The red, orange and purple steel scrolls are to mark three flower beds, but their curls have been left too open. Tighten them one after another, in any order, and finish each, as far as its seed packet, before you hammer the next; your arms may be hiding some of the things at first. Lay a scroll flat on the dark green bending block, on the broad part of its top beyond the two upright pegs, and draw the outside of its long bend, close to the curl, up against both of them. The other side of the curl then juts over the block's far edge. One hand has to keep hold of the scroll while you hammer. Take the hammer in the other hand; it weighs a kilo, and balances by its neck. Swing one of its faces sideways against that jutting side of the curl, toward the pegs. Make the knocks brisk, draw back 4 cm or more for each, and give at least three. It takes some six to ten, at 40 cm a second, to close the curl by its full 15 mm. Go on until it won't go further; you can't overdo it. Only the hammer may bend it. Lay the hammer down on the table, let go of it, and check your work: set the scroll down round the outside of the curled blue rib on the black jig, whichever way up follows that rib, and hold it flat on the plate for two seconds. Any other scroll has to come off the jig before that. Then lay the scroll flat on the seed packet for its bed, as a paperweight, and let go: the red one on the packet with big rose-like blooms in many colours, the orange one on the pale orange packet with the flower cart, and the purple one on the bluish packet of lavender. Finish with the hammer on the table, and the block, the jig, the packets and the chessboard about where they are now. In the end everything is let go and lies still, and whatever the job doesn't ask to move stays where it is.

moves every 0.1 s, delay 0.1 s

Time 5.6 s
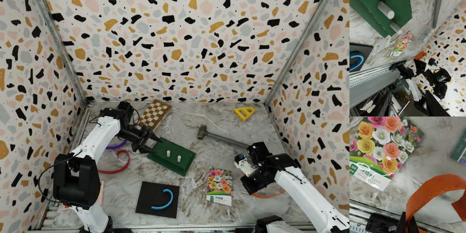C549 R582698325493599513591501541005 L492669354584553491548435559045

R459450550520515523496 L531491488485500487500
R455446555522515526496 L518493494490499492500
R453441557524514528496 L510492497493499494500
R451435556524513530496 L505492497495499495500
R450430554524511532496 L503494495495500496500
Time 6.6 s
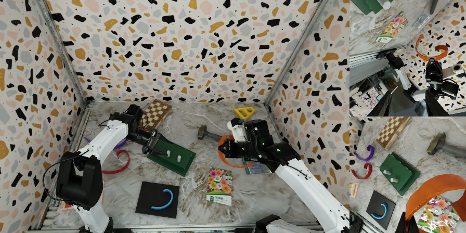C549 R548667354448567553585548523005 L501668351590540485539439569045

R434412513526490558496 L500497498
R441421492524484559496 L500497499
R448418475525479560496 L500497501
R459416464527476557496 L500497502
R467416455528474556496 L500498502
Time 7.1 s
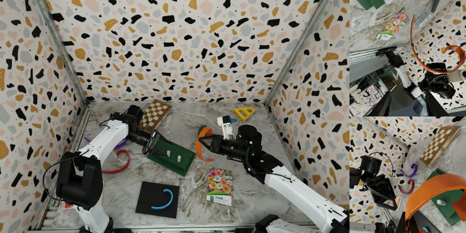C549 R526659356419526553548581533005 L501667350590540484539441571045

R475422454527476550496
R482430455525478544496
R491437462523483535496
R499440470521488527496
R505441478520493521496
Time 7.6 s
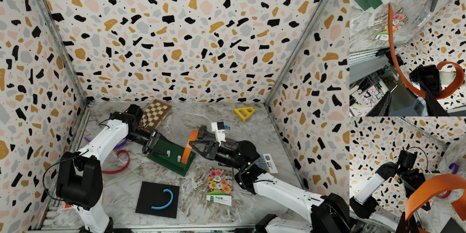C549 R515652347408490537508589544005 L501666350590540484539439569045

R507446484519497516496
R506457488516499512496
R506464490514499510496
R505466490513499509496
R505469491512500508496
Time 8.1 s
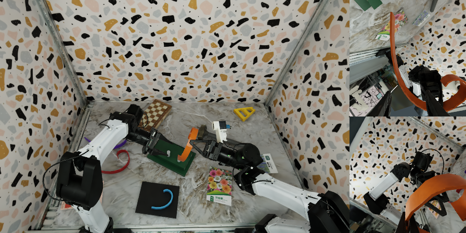C549 R515646344408479532498586551005 L501666350590540484539439569045

R505473493510500507496
R504476494509500506496
R504480495507500505496
R503485497505501503496
R501490499503501502496
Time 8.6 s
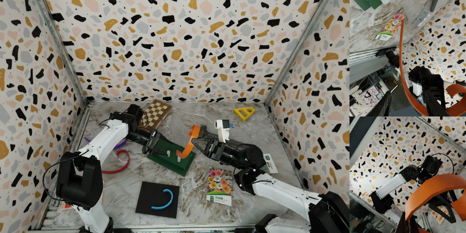C549 R516639342409470530492581558005 L501666350590540484539439569045

R500496501
R499501502
R499504503
R499504503
R499504503
R499504503
R499504503
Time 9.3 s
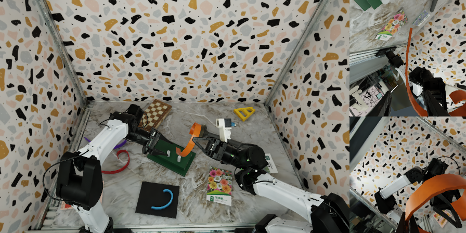C549 R516637342410468529491580560005 L501666350590540484539439569045

R500504503
R500504503
R500504502
R500503502
R500502501
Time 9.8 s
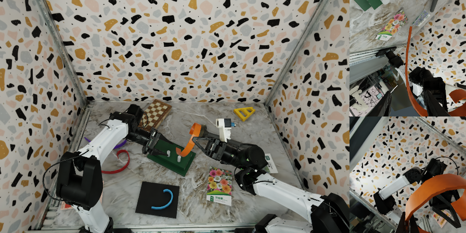C549 R516637342410469530492580559005 L501666350590540484539439569045

R500502501
R500502501 L507503498
L514506496
L522509493498500501500
L525511491497500501500
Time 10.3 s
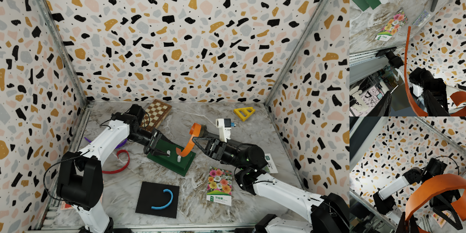C549 R516638342410469530492580559005 L504669350590540482540440569045

L523508493
L519504495499498500500
L511500498
L505497499
L501496499
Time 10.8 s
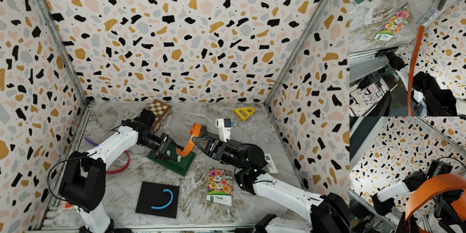C549 R516638343410469530492580559005 L511672348589541481542443571045

L500497497
L499498496501499500460
L499498496501499500460
L500498497501500499477
L501497498
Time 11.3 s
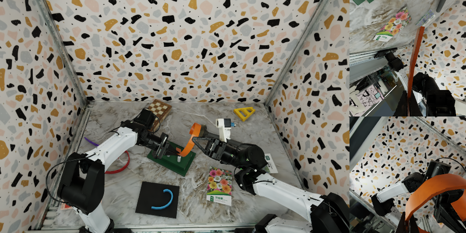C549 R516638342410469530492580560005 L511672348589541483540443572004

L501498498
L501498498
L501498499
L501498499
L501498499
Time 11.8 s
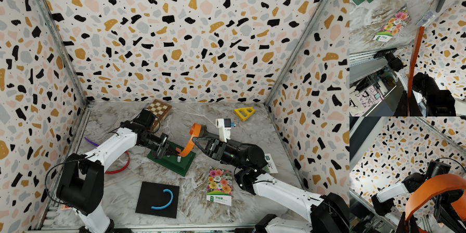C549 R516638342410469530492580560005 L511672348589541483540443572004

L501498499
R500501500499500500534 L501498499
R500501500499500500534 L501498499
R500502501499499499524 L500498499
R499505501498499498500 L499498500
R498506500497499498500 L499498501
R498506500497499498500 L499498501
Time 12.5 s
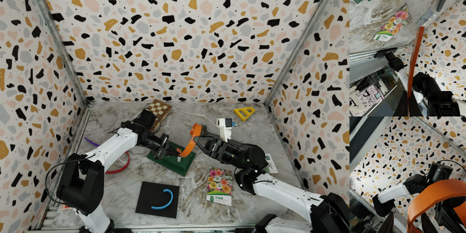C549 R516636342410467530491579561038 L512672347589541482541443571004

R498506500497499498500 L499498501
R498505500 L500498500
R508507497499499499519 L500498500
R518508494499499499519 L500498500
R537513490500500499510 L491494502
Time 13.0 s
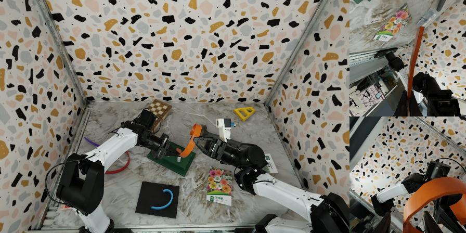C549 R517638343410470530493580559056 L512672347589541482541443571004

R550517486501502499500 L482489504
R561519496502511494500 L481488520504500509498
R564519506504519489500 L485488535507500517498
R558518525504525482500 L493504550511502530498
R549526541502526476500 L493527555511501541498
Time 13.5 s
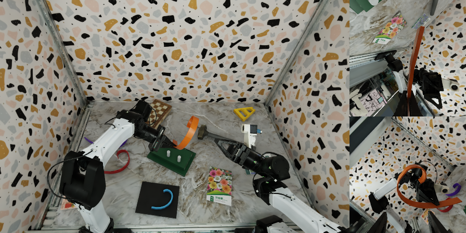C549 R540641344415472545508578563056 L508665355587548486544440567004

R527533561498521470500 L487547553511501549498
R512529573498516466500 L481556547511501553498
R502533579498510462500 L472552541513502554498
R503539579499509459500 L464546540516502554498
R503548571499504455500 L458537535519502552498
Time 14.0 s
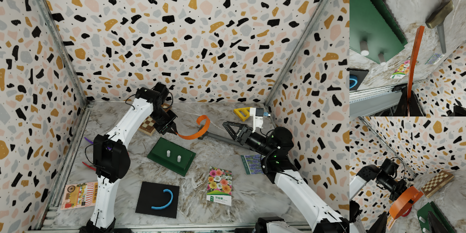C549 R551648374425503566552564556056 L507677379548588499575459552004

R503554566499500451500 L454532532522502551498
R503567557498492448500 L457536524516502545498
R504578550496486446500 L463541522510502539498
R506589535493477445500 L472549518504500529498
R507594523491469445500 L478554514501499522498
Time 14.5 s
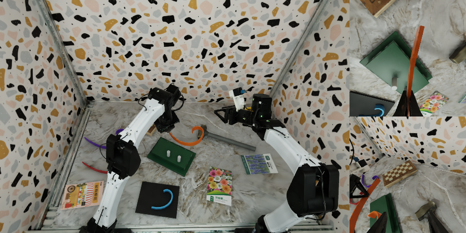C549 R554663400434541563575530560056 L498686385510599514589485542004

R509596506489460448500 L484547510501499515498
R511596493486454450500 L490536510503499510498
R511589482485458460500 L493521512505499507498
R510581475485464469500 L494511511506499506498
R508563472488476481500 L493504510506499506498
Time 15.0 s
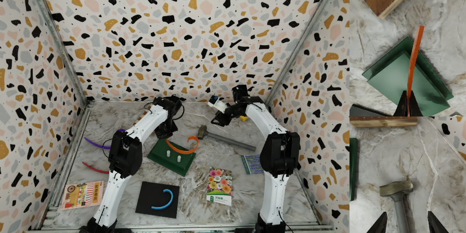C549 R557693410450580532551498586056 L495700385501600510591495542004

R505546479492485489500 L492503507504498507498
R502528486496491495500 L491501506504498507498
R499521489496495497500 L491500505504498507498
R498517491496497499500 L492500505503499506498
R497514493496498499500 L494501504502499505498
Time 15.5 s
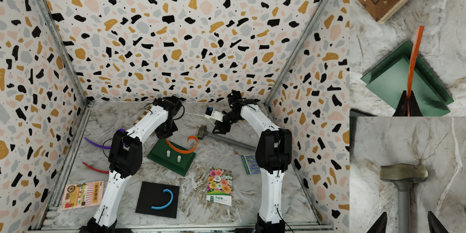C549 R559704406456588520537497593056 L494701387499599512591496542004

R497514492496498499500 L496501502501499504498
R497514492496498499500 L498501501
R497513492496498500500
R499510495497499500500
R500507497 L500503500
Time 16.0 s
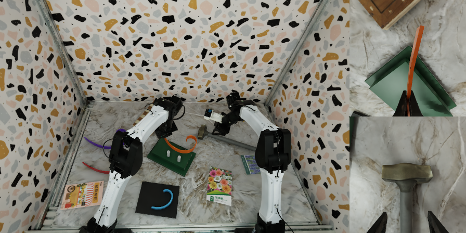C549 R559706405457588518535498594056 L493700388495599515591498542004

R500504498 L500504499
R500502499 L499504499
L499503499
hold
hold
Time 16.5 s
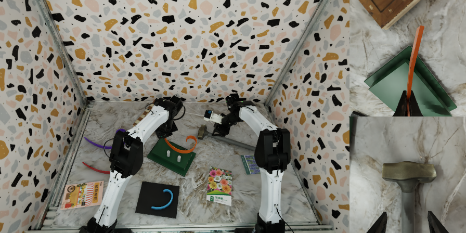C549 R559708404457589517535499594056 L493701388494599514590499543004

hold
R500509500 L499503499
R499518501 L499506498
R499526502 L498510497
R499529504 L497511496
R499525505 L497508498
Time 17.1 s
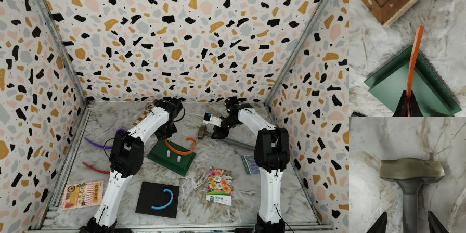C549 R559715403457589515535501594056 L492705386493599511590502543004

R499520506 L498505499503500498498
R498509507 L498500499504500497498
R499502507 L498496498504500497498
R499498505 L498494497504500497498
R499497503 L497495495503500498498
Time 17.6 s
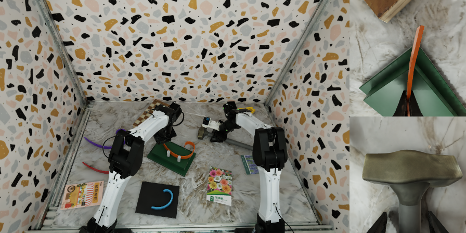C549 R559721404457589516535500594056 L492710385493599512591501542004

R499498502 L497496494502500498498
R499497501 L496498493
R499497501500500501460 L496499494
R499498501500500501460 L496501494
R499498500500500501462 L497503494
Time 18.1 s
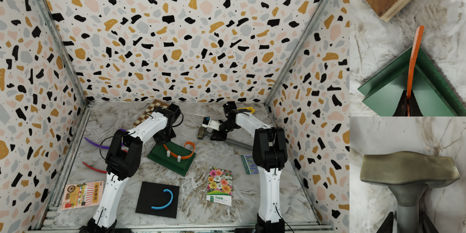C549 R559721404457589516535500594032 L491710385494599514590499543004

R499498500499500501476 L496505494500500501498
R499498500500500501476 L496505494
R499498500500500501476 L496505494
R499490500499500498490 L495505494
R500482500498500496490 L495505494
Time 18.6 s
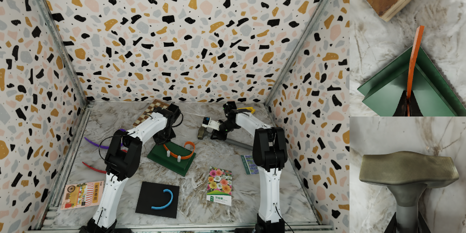C549 R559721404457589516535500594025 L491710385495599515590498543004

R500472501498500493490 L494505494
R500463501498500491490 L494505494
R500455501499500490490 L495505495
R500448502500500490490 L496505496
R503448502502506492490 L496505497
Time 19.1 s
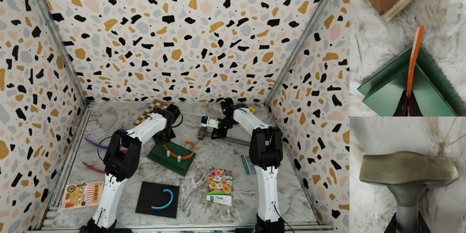C549 R560718402467594506534506594025 L491710384496599516590497543004

R506447503505511494490 L496505497498501502498
R507454502507513497490 L497505496498501502498
R508456504510513499490 L497504496498501502498
R504455506512510500490 L497504496498501502498
R503454509512507500490 L497504497
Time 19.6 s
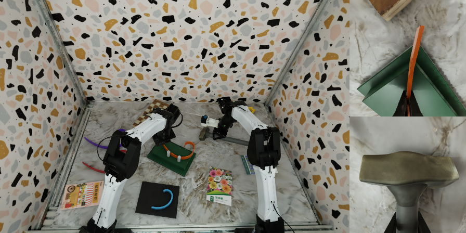C549 R562717399474596504544508590025 L491710384496599517590497543004

R502454511512505500490 L497504497
R502454512513503501490 L497504497
R502454512513503501490 L497504497
R501454512513502501490 L497504497
R500455511512502501490 L497504497
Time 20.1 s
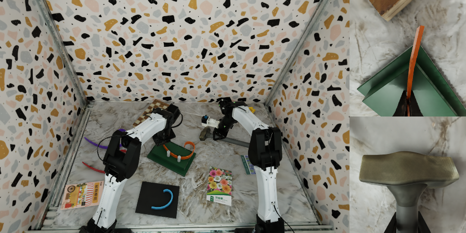C549 R563716398476597504547508588025 L491710384496599517590497543004

R498457510512501502490 L497504497
R498462510510500502490 L497504497
R497471509509499502490 L497504497
R497483507506499502490 L497504497
R498493506503499501490 L497504497
